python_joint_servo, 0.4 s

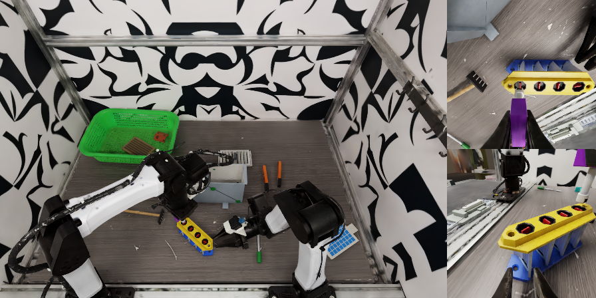R joints 24 110 28 22 -79 -59, 162 -49 41, -32 93 -17, 95 32 0, 20. L joints -48 101 89 -76 0 -6, 217 64 140, 0 0 -100, -66 -75 0, 14. Camera -108 -57 884, 62 -1 -79, -1 -100 1
right.servo_j([0.422, 1.913, 0.483, 0.384, -1.373, -1.033])
right.gripper.move(0.020)
left.servo_j([-0.832, 1.765, 1.557, -1.331, -0.008, -0.099])
left.gripper.move(0.014)

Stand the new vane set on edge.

right.servo_j([0.473, 1.976, 0.450, 0.712, -1.334, -0.818])
right.gripper.move(0.019)
left.gripper.move(0.000)
